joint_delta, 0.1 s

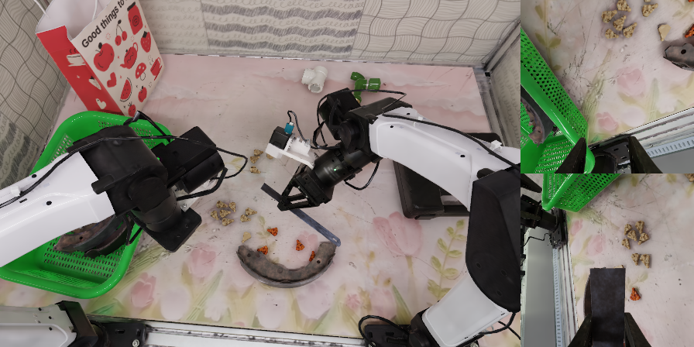R joints 23 101 68 -55 -50 -35, 242 -61 119, -29 71 -64, 73 -26 -63, 26. L joints -49 84 72 -79 -8 -12, 176 138 155, 6 8 -99, -61 -79 -10, 39. Camera -3 -23 711, 45 2 -89, 1 -100 -2

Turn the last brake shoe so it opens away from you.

R602439448558689498474 L669356446548531573507
